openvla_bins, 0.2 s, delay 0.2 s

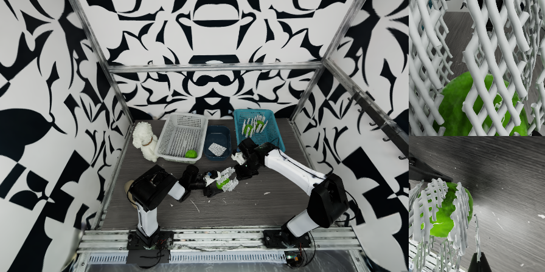R 166 205 842, -31 62 73, 89 -7 44, 2. L 83 248 890, 94 9 32, 14 77 -63, 67. Camera 907, 0 -63 -78

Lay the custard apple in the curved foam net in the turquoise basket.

127 129 127 115 145 145 0 128 128 128 128 128 128 158
